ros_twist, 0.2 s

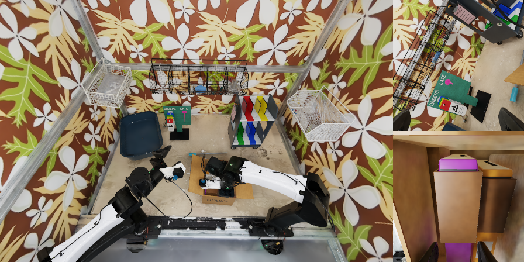R 133 -84 107, -1 2 -100, 100 -7 -1, 39. L 223 142 279, 84 -54 -8, -34 -40 -85, 89. Camera -130 44 880, 63 0 -77, 1 -100 1

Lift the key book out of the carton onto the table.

right_twist: {linear: {x: -0.001, y: 0.000, z: -0.002}, angular: {x: 0.00, y: 0.00, z: 0.00}}
right_gripper: {position: 0.040}
left_twist: {linear: {x: 0.000, y: 0.000, z: 0.000}, angular: {x: 0.00, y: 0.00, z: 0.00}}
left_gripper: {position: 0.087}
